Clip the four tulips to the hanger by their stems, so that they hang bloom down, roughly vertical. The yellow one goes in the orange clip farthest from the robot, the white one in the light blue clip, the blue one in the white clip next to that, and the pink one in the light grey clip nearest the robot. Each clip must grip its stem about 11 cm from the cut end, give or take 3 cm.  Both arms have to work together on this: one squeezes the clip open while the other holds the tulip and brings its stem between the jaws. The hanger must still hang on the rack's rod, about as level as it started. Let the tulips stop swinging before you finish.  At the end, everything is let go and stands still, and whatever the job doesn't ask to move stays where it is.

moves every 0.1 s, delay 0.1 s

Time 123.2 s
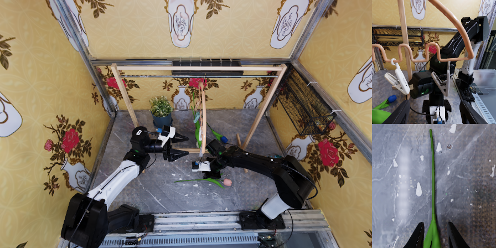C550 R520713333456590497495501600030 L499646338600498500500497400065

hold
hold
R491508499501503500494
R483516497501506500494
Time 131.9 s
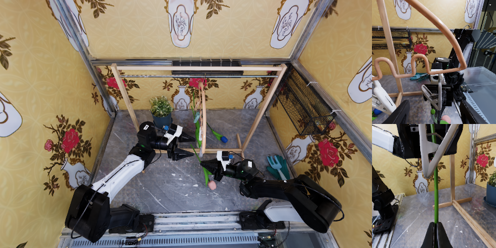C550 R513672331403491524523509597004 L507644335599499485485497401065

R500498499 L522502501499501500500
L518504502499500501500
L517504502498500501500
L515503502
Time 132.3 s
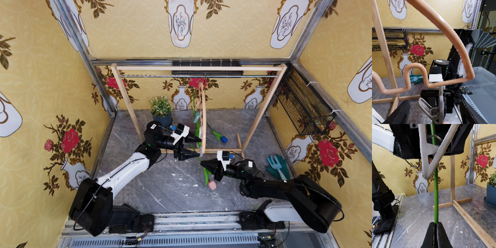C550 R513672331403491524523509597004 L512643334598498481481498402065

L514505502498500501500
L511506503
L508506504498499501486
L506505504498498501486
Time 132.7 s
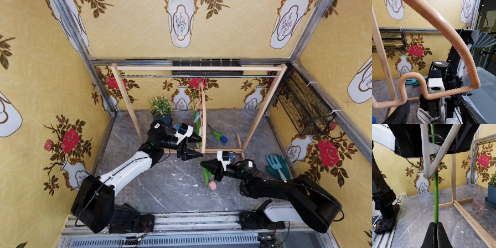C550 R513672330403491523522509597004 L515643333598498480480497402062

L505505503499498501492
L505505503
L505505503
L504505503
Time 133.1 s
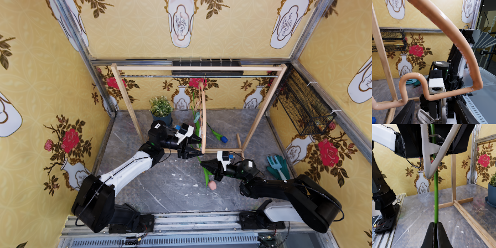C550 R513672330403491523522509597004 L515643333598499480480497402052

L502504502498499501491
L501502500499499500491
L500501498499500500487
L499501496499500500491
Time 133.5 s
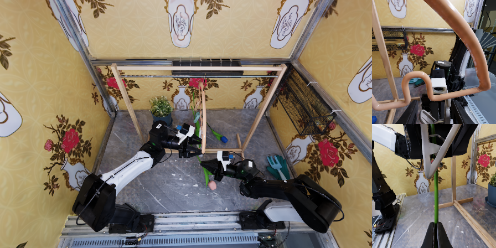C550 R513672330403491523522509597004 L516644334598499482482497402042

L499502495499500500485
L498502493499501500487
L498504494498500501479
L497507496495500502486
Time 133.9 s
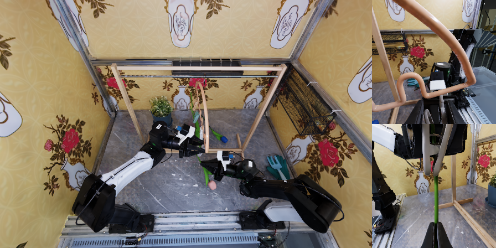C550 R513672330403491522522509597004 L516643334598498481481501402026

L497507496495500502493
L497506495496500502500
L497506495496500502500
L497506495496501502500
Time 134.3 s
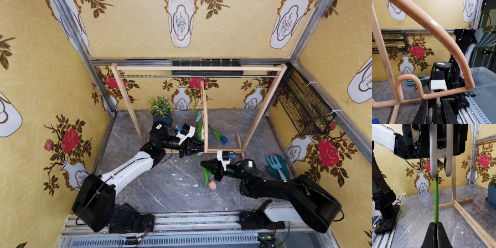C550 R513672330403491522522509597004 L516643334598498482482500402018

L497506495496501502500
L498506497496501501500
L498505498497501501500
L499506498497501501500
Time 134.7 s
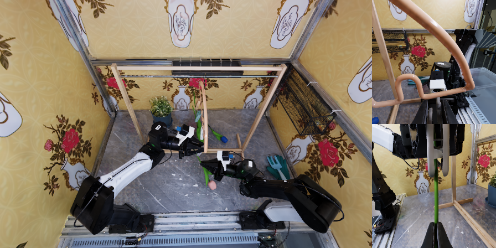C550 R513672330403491522522509597004 L516643333599498483483499401018

L500506498497502502500
L500505498497502502500
L500505498497502502500
L500505498497502502500
